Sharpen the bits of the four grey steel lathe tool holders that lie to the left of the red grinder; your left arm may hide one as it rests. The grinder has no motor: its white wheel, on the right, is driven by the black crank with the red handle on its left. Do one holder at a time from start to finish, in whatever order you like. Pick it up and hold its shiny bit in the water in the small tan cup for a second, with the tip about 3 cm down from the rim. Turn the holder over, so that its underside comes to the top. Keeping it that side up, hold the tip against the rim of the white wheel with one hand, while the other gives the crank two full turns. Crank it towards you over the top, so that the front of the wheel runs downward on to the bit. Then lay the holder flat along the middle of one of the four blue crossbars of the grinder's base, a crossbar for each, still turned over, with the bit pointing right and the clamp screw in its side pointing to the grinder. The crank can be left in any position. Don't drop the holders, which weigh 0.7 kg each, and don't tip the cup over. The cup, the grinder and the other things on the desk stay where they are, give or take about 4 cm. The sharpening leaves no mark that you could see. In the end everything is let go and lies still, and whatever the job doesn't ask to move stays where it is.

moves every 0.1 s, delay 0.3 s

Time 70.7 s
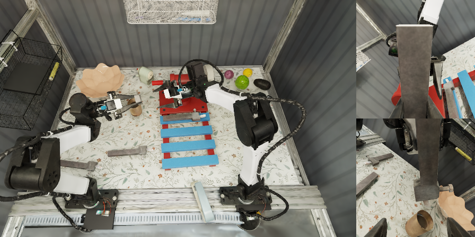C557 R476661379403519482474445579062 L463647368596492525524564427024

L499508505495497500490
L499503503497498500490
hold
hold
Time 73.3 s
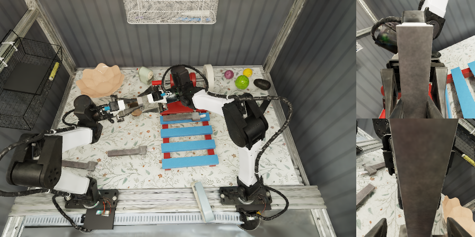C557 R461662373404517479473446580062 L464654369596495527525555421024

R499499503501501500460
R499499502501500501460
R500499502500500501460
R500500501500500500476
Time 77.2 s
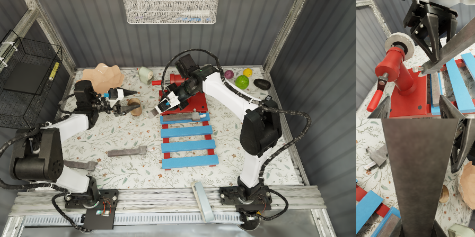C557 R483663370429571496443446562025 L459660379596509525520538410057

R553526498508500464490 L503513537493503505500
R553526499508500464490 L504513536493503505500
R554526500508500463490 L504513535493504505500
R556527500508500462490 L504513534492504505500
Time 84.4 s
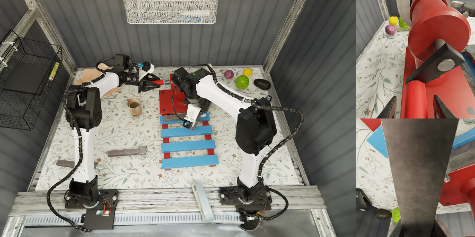C557 R525679381528590533414508550025 L477681420594532511508511401043

R498499505
R499499505
R498499505
R498499505
R498499505
R499499505 L500499499500500500460
R499499505 L500499499500500500460
R498499505 L500499500500500500479
R498499505 L500499500500500500479
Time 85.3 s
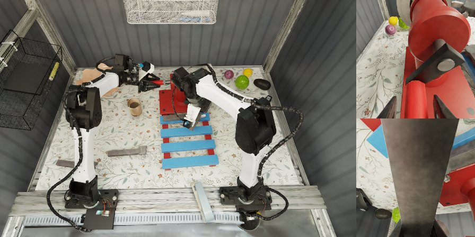C557 R525679381528590533414508550025 L477681420594532511508511401032

R498499505 L500499500500500500479
R498499505 L498490508
R499499505 L498481517502500499490
R498499505 L499459520504501498490
R498499505 L501440520507502496490
R498499505 L502439505506503496490
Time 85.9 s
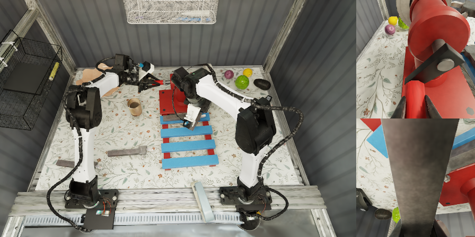C557 R525679381528590532414509550025 L477681421594532511508510401022

R498499505 L504442492505503496490
R498499505 L505449482507503497490
R498499505 L507445471507503497490
R499499505 L507447458506503498490
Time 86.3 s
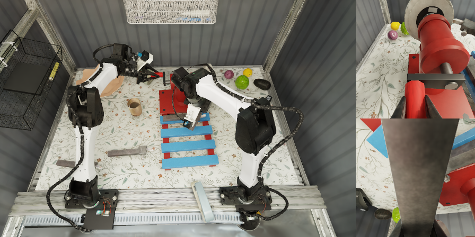C557 R525679381528590532414509550025 L477671424594532509508505400022

R498499505 L508454445500502498490
R499499505 L508476441494502499490
R499499505 L506497447494501500490
R498499505 L505500466
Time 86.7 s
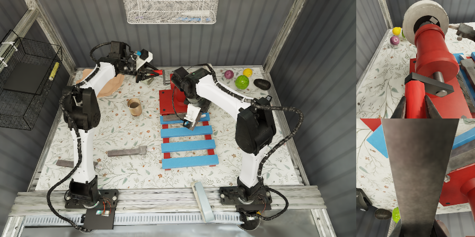C557 R525679381528590532414509550025 L477664419594532512508513401022

R498499505 L503510472
R499499505 L502517475500500501490
R499499505 L501517477499499502490
R498499505 L500522484498499502490
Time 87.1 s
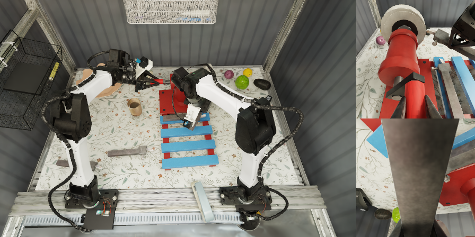C557 R525679381528590532414509550025 L478664405594532510508506401022

R498499505 L499525488498498502490
R499499505 L498528488496498502490
R498499505 L497532496495497502490
R498499505 L496534504494497502490
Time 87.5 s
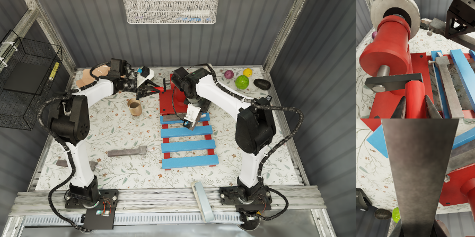C557 R525679381528590532414509550025 L478673401594533511508510401022

R498499505 L494539514492497502490
R499499505 L493544524492497502490
R499499505 L493536534493497501490
R498499505 L493525539495498501490
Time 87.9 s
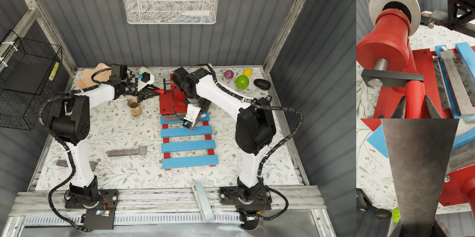C557 R525679381528590532414509550025 L478678402594532514508518402022

R498499505 L494511541496499500490
R498499505 L495500541496499500490
R499499505 L496500528496499500490
R499499505 L498490524497500500490
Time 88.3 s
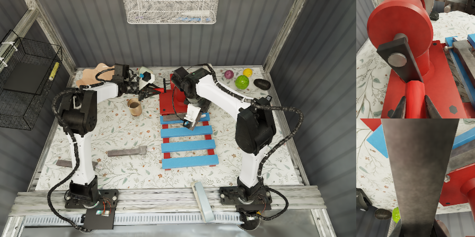C557 R525679381528590532414509550025 L478685412594531513508517402022

R498499505 L498481525499500500490
R498499505 L500464525501501499490
R498499505 L501454519503502498490
R499499505 L502450507504502499490
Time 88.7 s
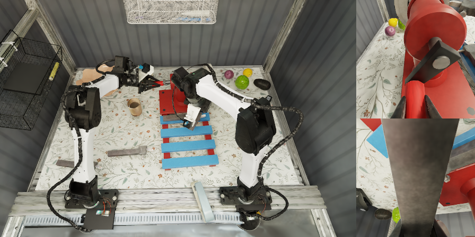C557 R525679381528590532414509550025 L477681420595530511508513401022

R498499505 L503447498506502499490
R498499505 L504448488509502499490
R499499505 L506448479509502499490
R499499505 L507449466508502499490
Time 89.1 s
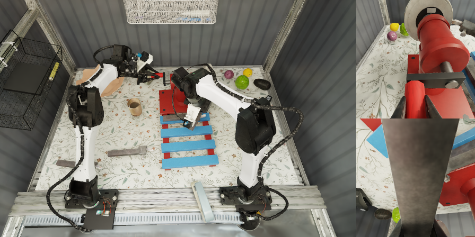C557 R525679381528590532414509550025 L477672424595530508507503400022

R498499505 L508451453505502500490
R499499505 L508468445499502500490
R499499505 L507488446497501501490
R498499505 L506494463
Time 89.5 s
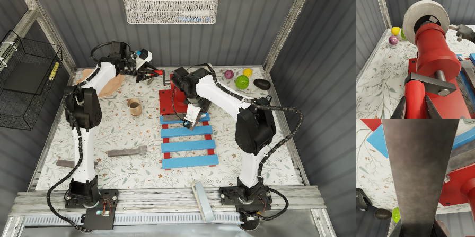C557 R525679381528590532414509550025 L477665420595530510508509401022

R498499505 L504505469499500501490
R498499505 L503513472500499502490
R499499505 L502513474
R499499505 L501519481499499503490
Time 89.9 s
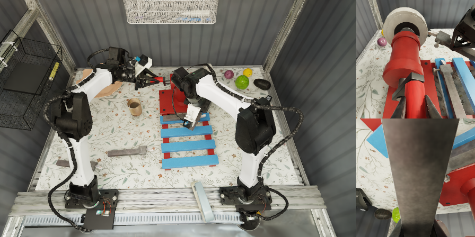C557 R525679381528590532414509550025 L478663406595531509508506400022

R498499505 L499523485498498503490
R498499505 L499526485497498503490
R499499505 L497533492496497503490
R499499505 L496537498495497503490
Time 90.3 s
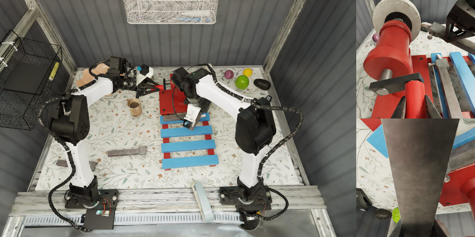C557 R525679381528590532414509550025 L478670401594532510508509401022

R498499505 L495540509494497502490
R498499505 L493544519492496502490
R498499505 L493541530493497502490
R499499505 L493533536493497502490
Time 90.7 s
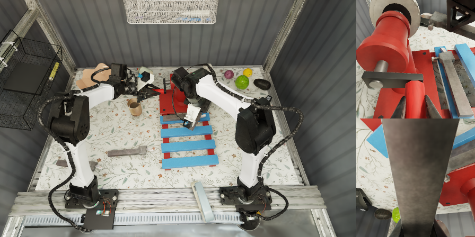C557 R525679381528590532414509550025 L478676401594531514508518402022

R499499505 L494518540495498501490
R499499505 L494507541496499500490
R498499505 L495505529496499500490
R499499505 L497494527497499500490
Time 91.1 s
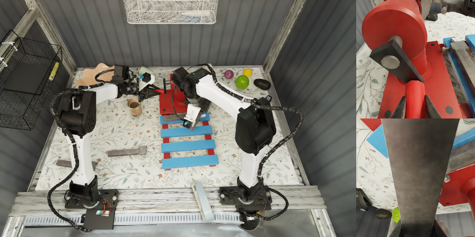C557 R525679381528590532414509550025 L478684410594531513508517402022

R499499505 L498486527498500500490
R499499505 L499473527499500500490
R499499505 L500465520500501500490
R498499505 L500474509500500501490
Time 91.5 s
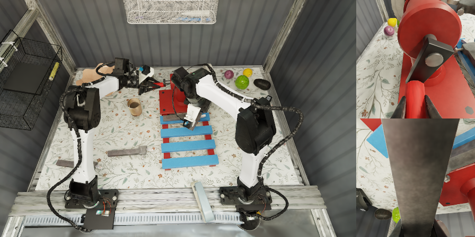C557 R525679381528590532414509550025 L477682419595530512508514401022

R498499505 L499481503500499502490
R499499505 L499488502503499502490
R498499505 L499489502503499502490
R498499505 L499489502503499502490
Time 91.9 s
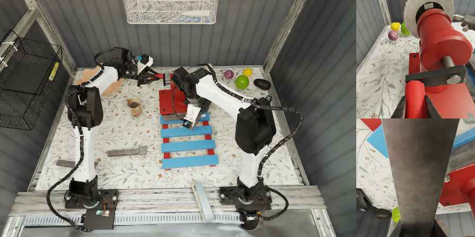C557 R525679381528590532414509550025 L477675424595530510508508401022

R498499505 L499489502503499502490
R498499505 L499489502503499502490
R498499505 L499489502503499502490
R499499505 L499490502503499502490
R499499505 L499490502
R499499505 L499492502
